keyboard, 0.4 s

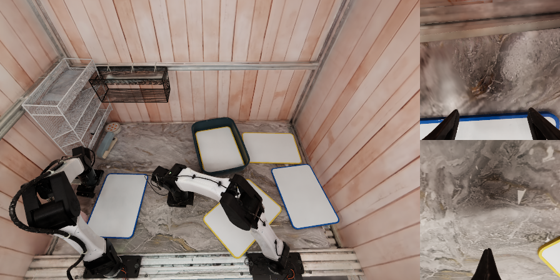R -118 830 327, 0 100 0, 100 0 -3, 0. L -540 848 413, -24 97 5, 5 -3 100, 80. Camera 881, 0 77 64, 100 0 0

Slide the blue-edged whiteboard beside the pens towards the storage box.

R> d1 L> d1 f10
